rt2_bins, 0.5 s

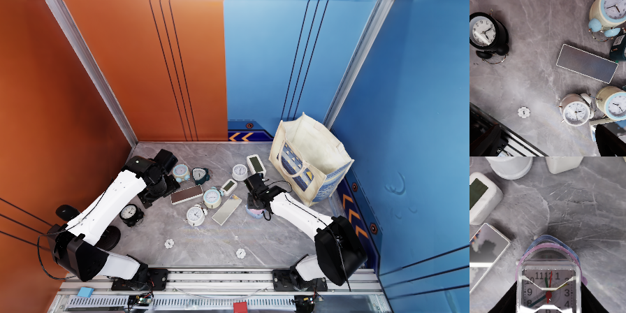R 292 -162 103, 45 0 -89, 2 -100 0, 57. L 259 231 211, 20 17 -97, 64 -77 0, 94. Camera -120 -59 901, 65 0 -76, 0 -100 0

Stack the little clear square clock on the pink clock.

0 128 128 121 128 127 128 211 128 128 128 128 128 128 0
